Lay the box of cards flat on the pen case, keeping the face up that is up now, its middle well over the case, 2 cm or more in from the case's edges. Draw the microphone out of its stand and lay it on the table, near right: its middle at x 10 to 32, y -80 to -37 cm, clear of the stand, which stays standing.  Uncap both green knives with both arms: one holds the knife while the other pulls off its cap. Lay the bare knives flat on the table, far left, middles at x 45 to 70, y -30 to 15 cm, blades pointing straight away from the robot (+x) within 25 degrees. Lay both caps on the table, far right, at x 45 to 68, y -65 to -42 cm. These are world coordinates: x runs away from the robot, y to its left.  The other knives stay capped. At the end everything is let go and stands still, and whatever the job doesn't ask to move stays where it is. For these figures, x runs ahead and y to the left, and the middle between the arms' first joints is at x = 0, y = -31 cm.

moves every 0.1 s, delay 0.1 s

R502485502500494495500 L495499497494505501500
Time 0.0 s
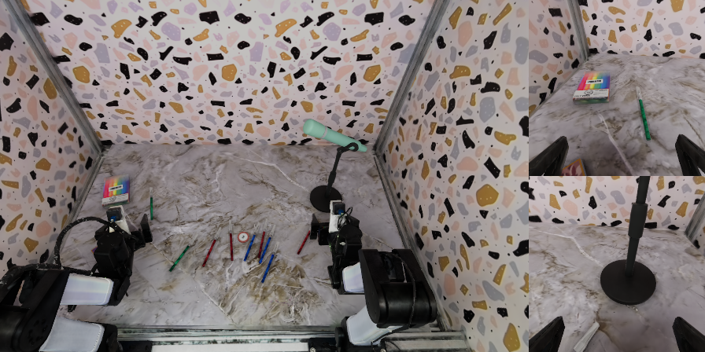C550 R557701377497529596600497504097 L400696370475523594597505525098

R505471504500489491500 L491499494488509502500
R504467505500488491500 L491496494489510502500
R500465506499484489500 L496498496486514502500
R497475504494480487500 L498507495480517503500
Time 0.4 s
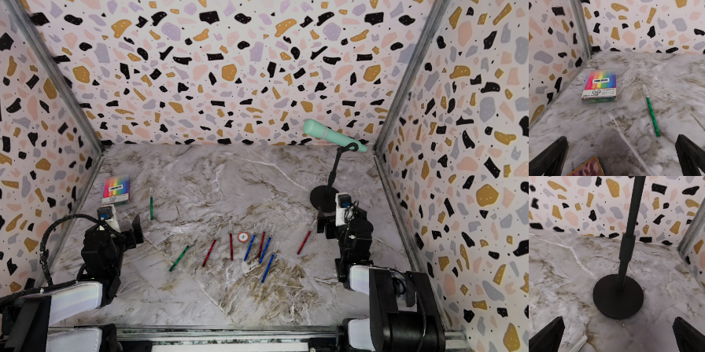C550 R560688379493524597599488510097 L395694368478530593598508520098

R497485501493482489500 L499507495482515502500
R497478501494481488500 L500504493482517502500
R494476499494479487500 L500505491480519502500
R495477499495482489500 L499503492483516502500
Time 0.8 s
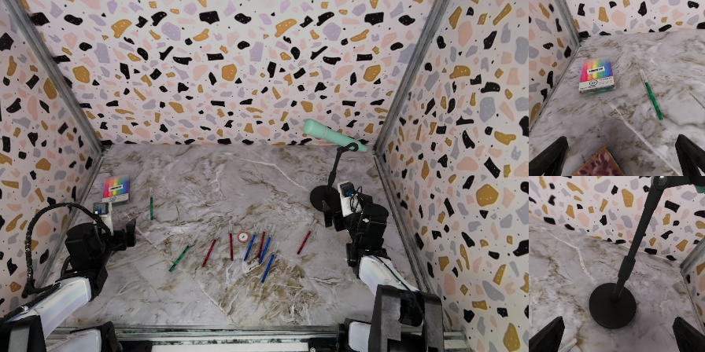C550 R562680381482530594594477526097 L391696366488546588599512507098

R496471499497481488500 L499501491484517502500
R495472499495479487500 L500503489482519502500
R496478498496482490500 L499501491486516502500
R496476500496481489500 L497502491484517502500
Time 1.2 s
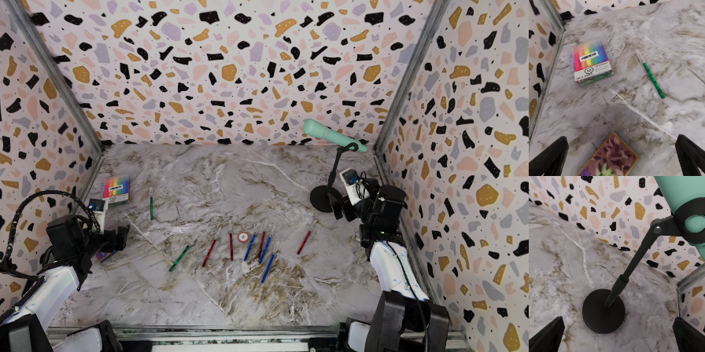C550 R564667384473532591585464538097 L387695364497559580599514493098

R495482499493479488500 L498507488482519502500
R498474503493477486500 L493507487479520502500
R499467504495476485500 L493507486480521502500
R495481498495480490500 L499506487484518501500
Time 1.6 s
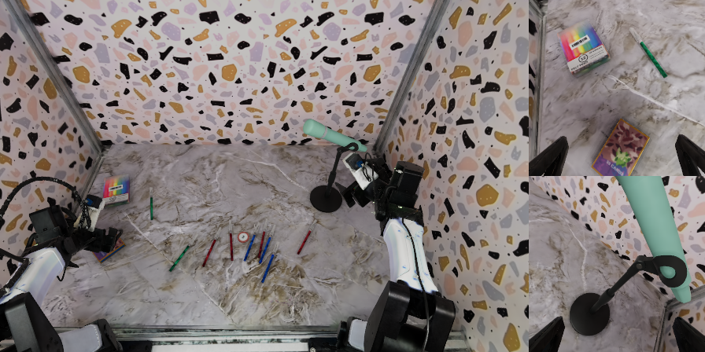C550 R566657387464538585573455551097 L384697362505572569597514478098

R494485498493480490493 L500509484484517500495
R494485499492480490493 L499510484483518500495
R496484501494483492500 L497506488486514500500
R496485499495483492500 L496506488486515500500
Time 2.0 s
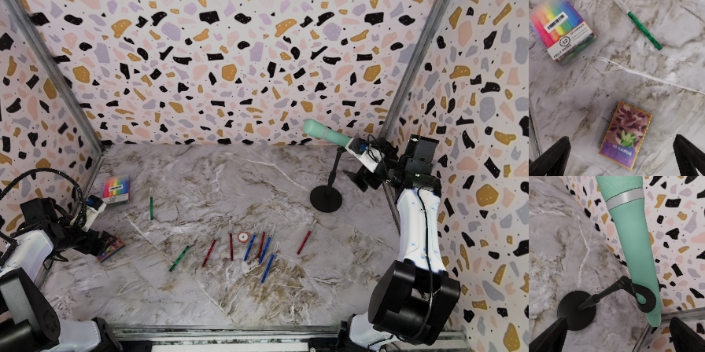C550 R568646392456545578554444563091 L380700359514584553591510460093

R494490497493483493500 L497505486486514500500
R496488500494484493500 L494505487486513501500
R495496496494487496500 L497504489490509501500
R493499492493489498492 L498504489491508500494
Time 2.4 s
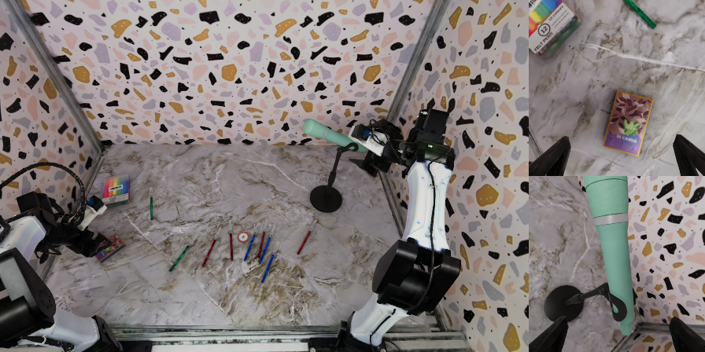C550 R568640395452550572541440569091 L379702358518589542586506450093

R494499493493490499492 L497503489491507500494
R495495496495490499495 L495502492491507500500
R495497496495491499500 L495501492492506500500
R494499494494492500500 L497501492493505500500
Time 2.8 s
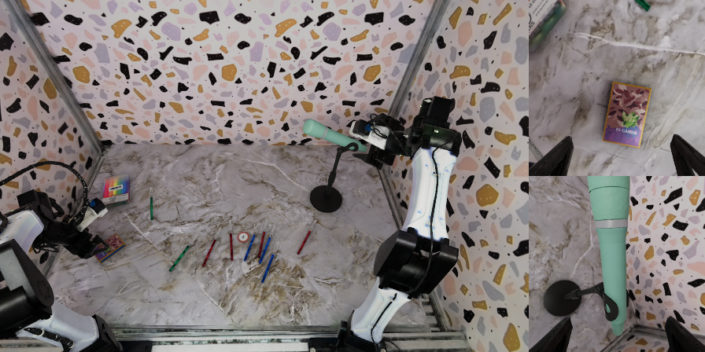C550 R569637396450554567531439573083 L378704356520592534583503444088

R494499494494493501500 L497501492493505500500
R494499495494493501500 L497501493493504500500
R494500495494493501500 L497500493494504500500
R494503494494494502500 L498499494495503499500
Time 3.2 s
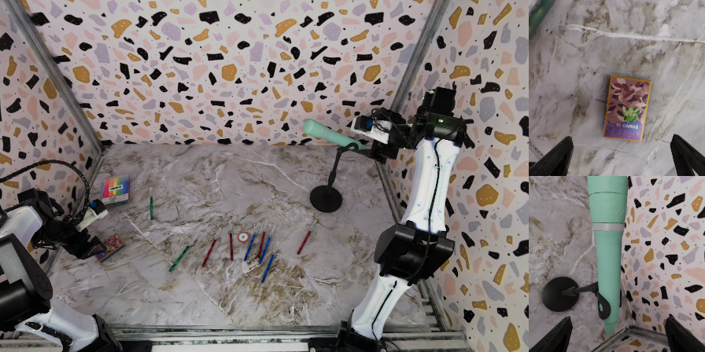C550 R570634398449557564524438574083 L376705355520594528580501440088

R493507491494496503500 L499498494496502499500
R493508490494497504500 L500498495497501499500
R494506492495498504500 L500498496
R494502492496498504500 L500498496
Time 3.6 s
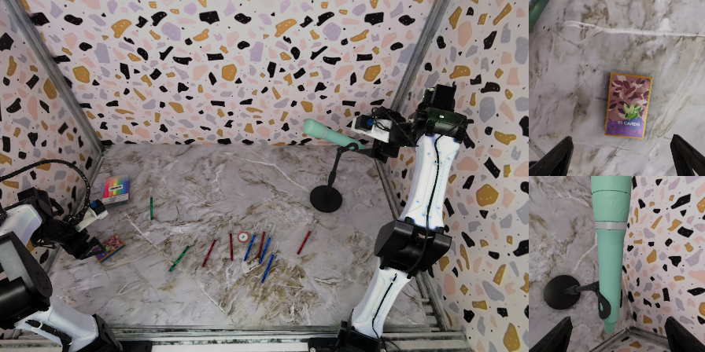C550 R569635398448559562523440576083 L376705355520594527579501439088

R494502493497498504500 L500498497
R495501494498498503500 L500498497
R496500496499499502500 L500499498
R497499497
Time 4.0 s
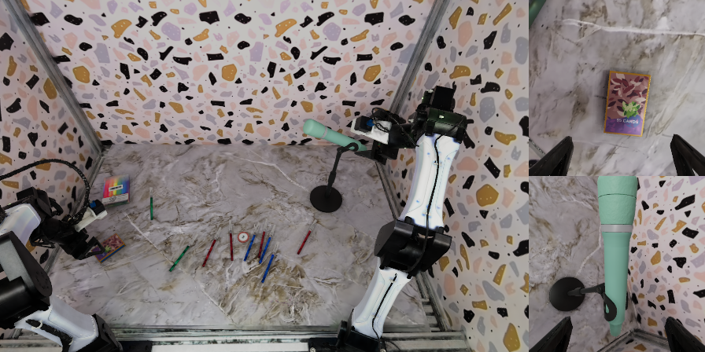C550 R568636396446559560523442578083 L376704354521594526579499438088

R498498498
R499497498
R500496499
R500497499
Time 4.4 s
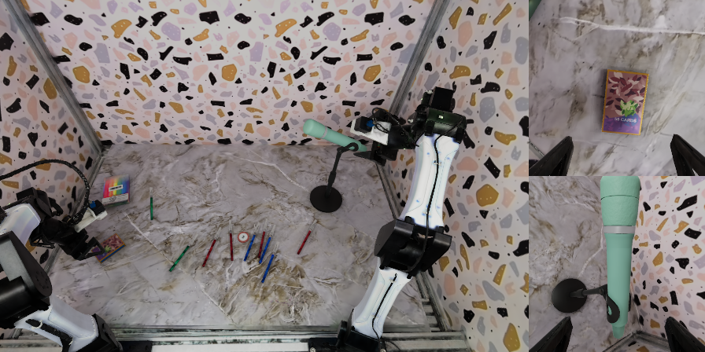C550 R568637396445559559523443579083 L376704354521595525579498438088

R500496499
R500496499
R500497500
hold
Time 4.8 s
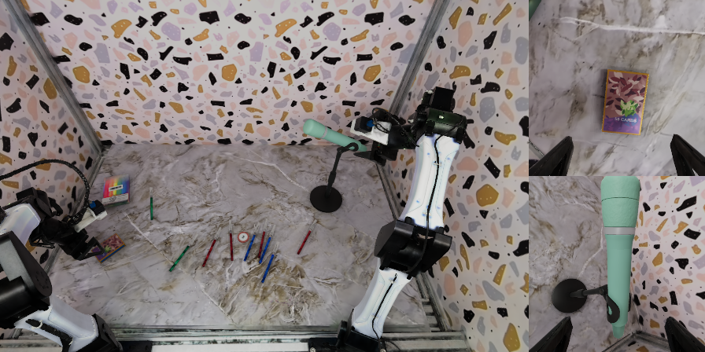C550 R568636396445559559523443579083 L376704354521595525579498438088

hold
hold
R487503507500500500485 L504508503498504502490
R475506512500500501485 L507517505496507504490
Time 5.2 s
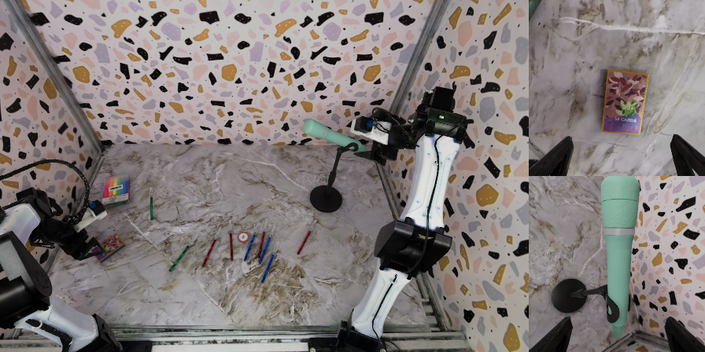C550 R568636396445559559524443578076 L376704354521595524579498438084

R467508516500500500492 L510523506494510505495
R471506517 L510521506495510505500
R482506519501503498485 L508520504497506504500
R491509519501504498485 L505519503499503503500
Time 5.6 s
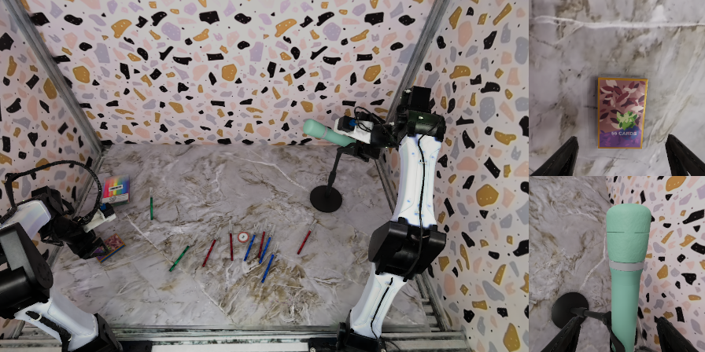C550 R557638399442558557522444580065 L378710355520596518574497432079

R494511517500504498492 L505520501
R494511515500504498500 L506520500
R495509513501503498500 L506518500
R496508512501503498500 L506515500
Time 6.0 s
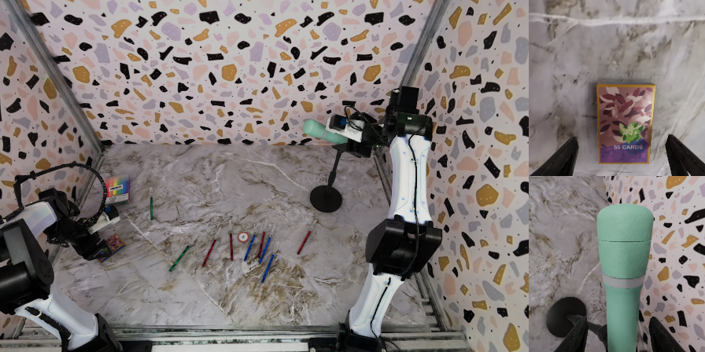C550 R553641403443558557523444580054 L379715357519597518572499431079

R497506511501502498500 L507514499
R496504510502502498500 L507514499
R496506510 L507514498
R497507509 L507512498
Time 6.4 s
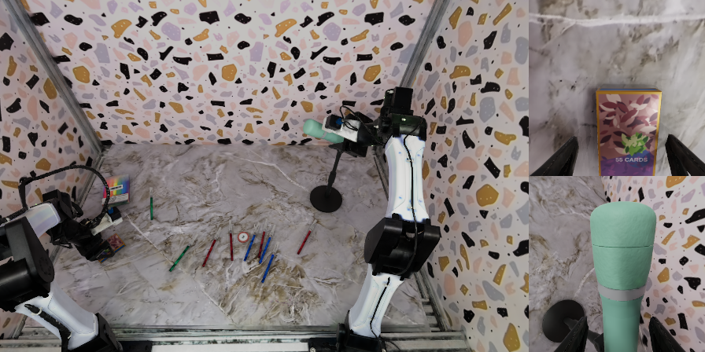C550 R552642405443558558524444579054 L379717358518597518572499431079

R499504507 L507510497
R500502505 L506507496
R501503504 L506507496
R501503504 L506507495
